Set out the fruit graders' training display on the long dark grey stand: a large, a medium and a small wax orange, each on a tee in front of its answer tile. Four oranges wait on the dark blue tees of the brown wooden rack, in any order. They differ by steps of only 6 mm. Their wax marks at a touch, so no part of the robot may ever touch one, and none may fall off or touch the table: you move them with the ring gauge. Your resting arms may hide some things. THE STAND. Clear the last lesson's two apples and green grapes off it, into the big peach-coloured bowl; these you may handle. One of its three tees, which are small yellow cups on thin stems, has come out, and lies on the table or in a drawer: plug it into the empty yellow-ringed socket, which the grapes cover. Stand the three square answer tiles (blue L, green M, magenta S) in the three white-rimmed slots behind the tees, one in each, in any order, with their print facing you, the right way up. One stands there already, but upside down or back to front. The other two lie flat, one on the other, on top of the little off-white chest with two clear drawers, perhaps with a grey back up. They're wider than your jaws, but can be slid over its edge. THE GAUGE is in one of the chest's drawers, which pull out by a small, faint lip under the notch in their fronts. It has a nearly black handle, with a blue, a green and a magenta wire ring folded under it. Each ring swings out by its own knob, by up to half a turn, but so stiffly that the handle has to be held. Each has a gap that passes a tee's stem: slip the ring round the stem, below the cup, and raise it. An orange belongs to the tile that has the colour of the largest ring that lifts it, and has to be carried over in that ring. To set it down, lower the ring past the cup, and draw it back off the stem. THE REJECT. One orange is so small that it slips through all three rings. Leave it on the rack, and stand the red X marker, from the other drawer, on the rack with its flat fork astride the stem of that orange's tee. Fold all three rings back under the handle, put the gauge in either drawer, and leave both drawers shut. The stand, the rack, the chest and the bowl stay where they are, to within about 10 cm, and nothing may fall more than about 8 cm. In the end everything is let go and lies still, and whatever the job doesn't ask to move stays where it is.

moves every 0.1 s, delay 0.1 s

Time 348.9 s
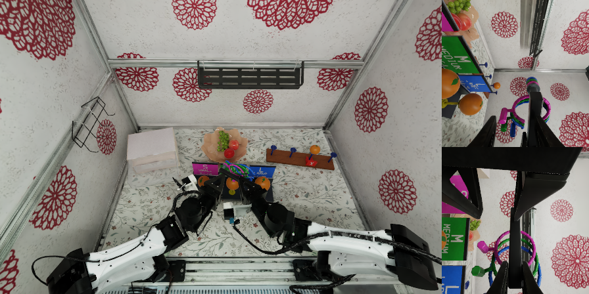C551 R518649338450500587499400500014 L504654343553504584503400502041

L508480509503501495500
L507483508503501496500
L506484509503501496500
R498500498 L506484510503500496500
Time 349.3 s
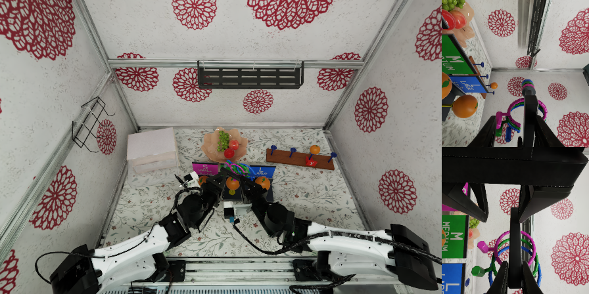C551 R519649339452500588500400500014 L505653345554502584502400502041

R496500498 L504484508503499497500
R495500497500496500490 L503484507502499497500
R494500496500496500490 L501485505502499497500
R494501496500496500490 L501485505502499497500
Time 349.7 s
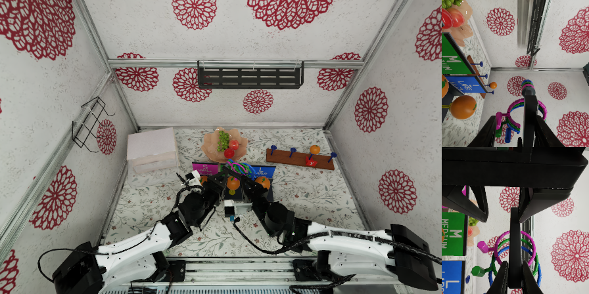C551 R520649340454500589500400500014 L507653346555502584502400501041

R494501496500496500490 L501485505502499497500
R494501496500496500490 L501485505502499497500
R494501496500496499490 L501486504502499497460
R493504495500496498490 L500490503502499498460
R493503494500495498490 L499498502500499499479
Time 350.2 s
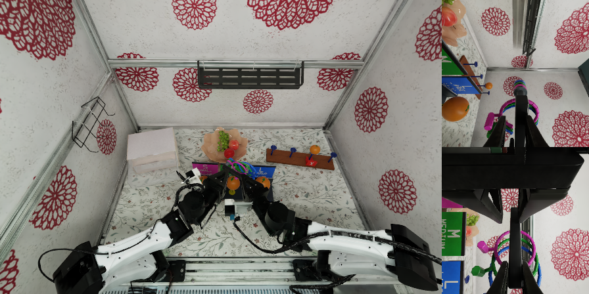C551 R521648340455499589501400500014 L507649346555499584499400499021

R493504494500495498490 L499503502
R493504494500495498490 L499503502
R493504494500495498490 L499503502
R493504494500496498490 L499503501
R493504494500496498490 L500503501
R493504495500496498490 L500503501
R493504495500496498490 L500503501
R493504495500496498490 L500503501
R493504495500496498490 L500503501
R493504494500496498490 L500503501
R493504494500496498490 L499503501
R493504495500496498490 L499503501
R493504495500496498490 L500503501
R493504495500496498490 L500503501
R493504494500495498490 L500503501
R493504495500496498490 L499503501
R493504495500496498490 L499503499
R493504494500496498490 L498504497
R493504494500496498490 L496504493499500501540
R493504495500496498490 L493504490499499501540
R494503495500496499490 L493506490499499501540
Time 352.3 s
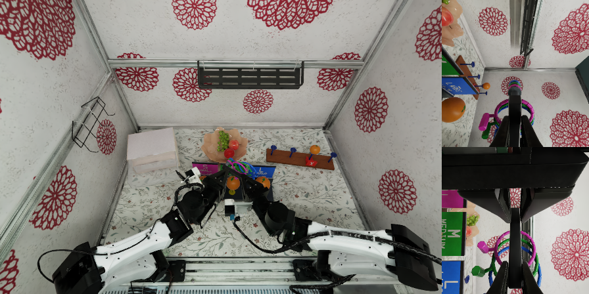C551 R518648338451500587501400500014 L507647346555497584498400498026

R509502508500505499490 L495511489498500502521
R515502514500510500490 L495514489497500503514
R515502513500510500490 L495518487497501504500
R516502513500510500490 L496517488497501504500
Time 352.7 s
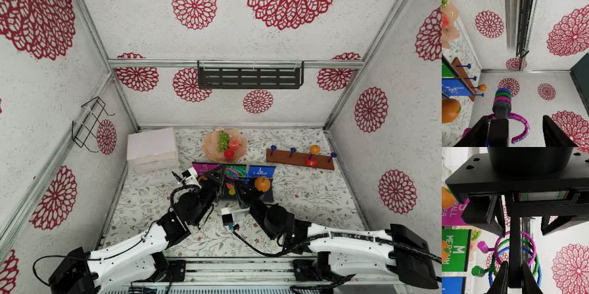C551 R514648335442500582500400500014 L504645345553495585496400497059

R516502513500510500490 L497516488497501503500
R513502510500509500490 L498515489497501503500
R510501506500507500490 L499516490497501503500
R507501504500505500490 L499516492497501503500
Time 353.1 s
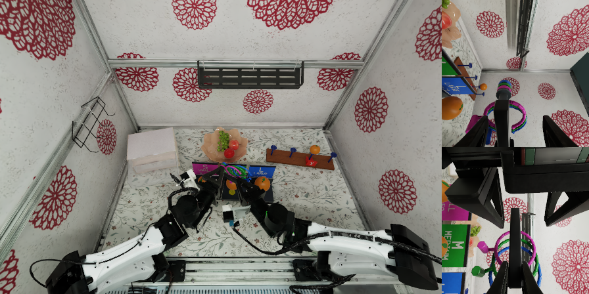C551 R516649337446500584500400500014 L503645343553495585496400497059

R505501502500503500490 L500516494497501503500
R503500501 L501516494497501503500
L501516494497502503500
L501516494497502503500
